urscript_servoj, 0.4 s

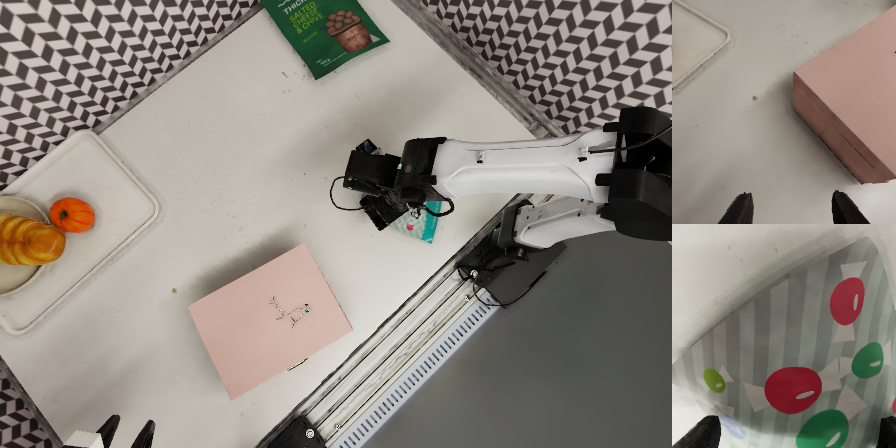R joints 32 87 47 -50 8 39, 209 -200 33, 6 -12 -99, -12 -99 11, 81. L joints 49 74 60 -87 51 105, 208 346 196, 50 -60 -62, -76 -64 0, 43. Camera 155 17 752, 13 -13 -98, -67 -74 1
servoj([0.5617, 1.5127, 0.8160, -0.8659, 0.1365, 0.6733]) # right
rq_move(23) # right
servoj([0.8582, 1.2999, 1.0527, -1.5198, 0.8885, 1.8310]) # left
rq_move(132) # left

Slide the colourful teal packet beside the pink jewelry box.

servoj([0.7405, 1.6328, 0.8819, -0.8168, 0.0124, 0.9014]) # right
rq_move(27) # right
rq_move(130) # left
